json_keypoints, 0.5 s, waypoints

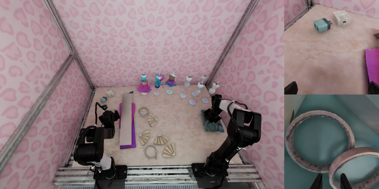R 315 -405 36, 1 -5 -100, -86 -50 1, 22. L 385 358 74, 84 26 -47, 34 -94 8, 93. Camera -105 90 878, 64 1 -77, -2 -100 -2
{"right": {"points": [313.1, -399.1, 156.2, 332.9, -394.5, 36.1, 296.7, -415.7, 36.7]}, "left": {"points": [283.9, 326.3, 129.7, 404.3, 305.0, 78.2, 366.2, 411.2, 69.5]}}

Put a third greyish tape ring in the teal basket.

{"right": {"points": [313.7, -390.9, 192.2, 334.1, -386.2, 72.2, 298.7, -408.0, 72.6]}, "left": {"points": [283.9, 326.3, 129.6, 404.3, 305.0, 78.1, 366.2, 411.2, 69.5]}}
